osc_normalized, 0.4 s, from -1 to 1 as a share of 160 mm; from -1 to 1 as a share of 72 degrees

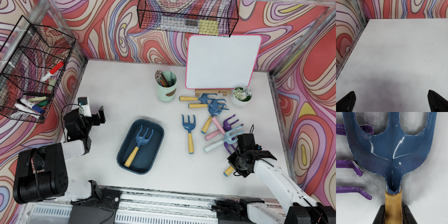R 188 -299 16, 7 -8 -99, -73 -68 0, 21. L 382 402 86, 89 13 -43, 12 -99 -6, 92. Camera 35 18 857, 42 2 -90, 9 -100 2

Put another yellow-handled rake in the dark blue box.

[-0.121, -0.011, 0.285, -0.008, 0.068, -0.007, 1.00, 0.000, 0.000, 0.000, 0.000, 0.000, 0.000, -1.00]
